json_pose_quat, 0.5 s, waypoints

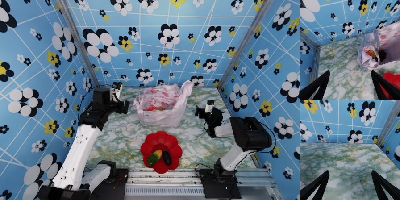R 423 -312 115, 97 -2 -24, -2 -100 2, 92. L 314 243 314, 81 -21 -54, -29 -96 -6, 92. Camera -136 78 842, 65 0 -76, 0 -100 0
{"right": {"position": [0.423, -0.312, 0.115], "rotation": [0.013, 0.788, -0.001, 0.615], "gripper": 0.092}, "left": {"position": [0.314, 0.243, 0.314], "rotation": [0.046, 0.866, -0.141, 0.477], "gripper": 0.092}}

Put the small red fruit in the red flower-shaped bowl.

{"left": {"position": [0.287, 0.152, 0.343], "rotation": [0.056, 0.917, -0.226, 0.323]}}
